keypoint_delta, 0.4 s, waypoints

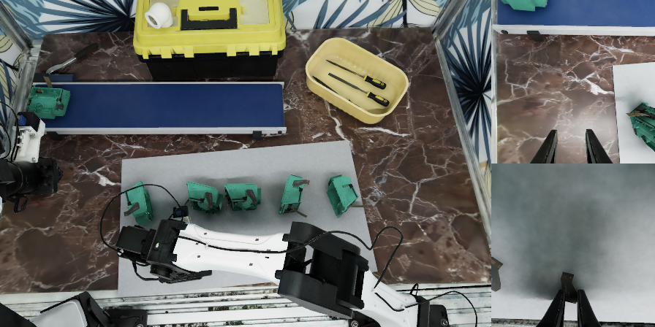R -116 854 119, 1 100 0, 99 -1 14, 14. L -391 728 286, 1 91 42, 100 -1 1, 31. Camera 871, 0 92 39, 100 0 0

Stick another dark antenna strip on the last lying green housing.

R498482501497499502488501501 L500500500505500500496500500
